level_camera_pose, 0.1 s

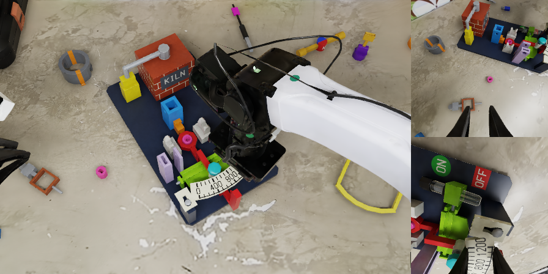R 72 629 271, -1 100 1, 74 1 -67, 30. L -256 525 244, 47 68 57, 78 -1 -63, 22. Camera 709, 2 89 46, 100 -2 0
R518657318499600501574501433030 L436631311547568557578499437022

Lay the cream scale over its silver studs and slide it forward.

R518657318500600501574501433042 L436631311547568557578499437023
